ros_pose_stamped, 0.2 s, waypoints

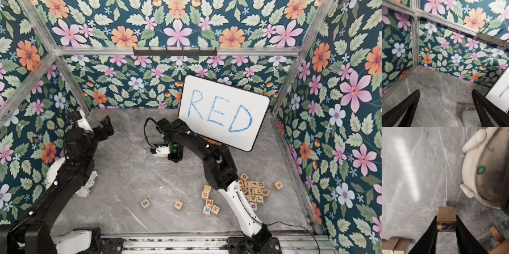R 374 10 50, 3 3 -100, 100 -4 3, 29. L 410 323 282, 98 11 -15, 15 -95 29, 93. Camera -117 -56 895, 63 -1 -78, -1 -100 0
right_pose: {position: {x: 0.3739, y: 0.0101, z: 0.0503}, orientation: {x: 0.720, y: 0.693, z: 0.021, w: 0.002}}
right_gripper: {position: 0.0291}
left_pose: {position: {x: 0.4099, y: 0.3229, z: 0.2819}, orientation: {x: 0.742, y: 0.153, z: 0.650, w: 0.062}}
left_gripper: {position: 0.0926}

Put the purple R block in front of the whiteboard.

right_pose: {position: {x: 0.3792, y: 0.0074, z: 0.0257}, orientation: {x: 0.712, y: 0.702, z: 0.012, w: 0.003}}
right_gripper: {position: 0.0000}
left_pose: {position: {x: 0.4099, y: 0.3230, z: 0.2820}, orientation: {x: 0.742, y: 0.153, z: 0.650, w: 0.062}}
